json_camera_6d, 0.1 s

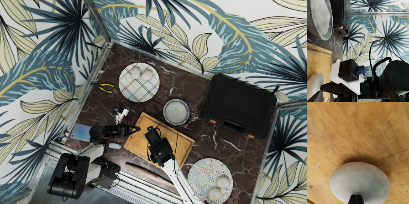R 31 241 819, -2 18 98, 89 -45 9, 0. L -80 135 746, 100 -6 2, 1 -16 -99, 79. Camera 909, 0 -15 -99
{"right": {"position": [0.031, 0.241, 0.819], "rotation": [-0.455, -0.878, 0.150, 0.890, -0.446, 0.093], "gripper": 0.000}, "left": {"position": [-0.080, 0.135, 0.746], "rotation": [-0.061, -0.986, 0.156, 0.007, -0.156, -0.988], "gripper": 0.079}}

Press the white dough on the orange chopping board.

{"right": {"position": [0.033, 0.233, 0.802], "rotation": [-0.455, -0.880, 0.139, 0.890, -0.449, 0.077], "gripper": 0.000}, "left": {"position": [-0.080, 0.135, 0.746], "rotation": [-0.061, -0.986, 0.155, 0.007, -0.156, -0.988], "gripper": 0.080}}
